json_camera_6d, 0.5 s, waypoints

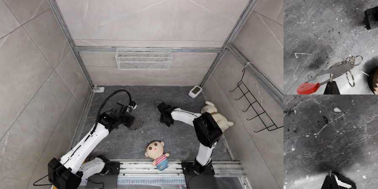R 202 223 955, 10 41 91, 96 19 -19, 2. L -67 159 756, 40 16 90, 82 38 -43, 2. Camera 905, 1 -63 -78
{"right": {"position": [0.202, 0.223, 0.955], "rotation": [0.247, -0.893, 0.375, 0.964, 0.187, -0.190], "gripper": 0.002}, "left": {"position": [-0.067, 0.159, 0.756], "rotation": [0.409, -0.912, -0.021, 0.820, 0.377, -0.429], "gripper": 0.002}}

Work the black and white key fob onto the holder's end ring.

{"right": {"position": [0.204, 0.209, 0.963], "rotation": [0.251, -0.965, 0.081, 0.951, 0.231, -0.206], "gripper": 0.016}, "left": {"position": [-0.066, 0.159, 0.756], "rotation": [0.410, -0.912, -0.021, 0.820, 0.379, -0.430], "gripper": 0.000}}
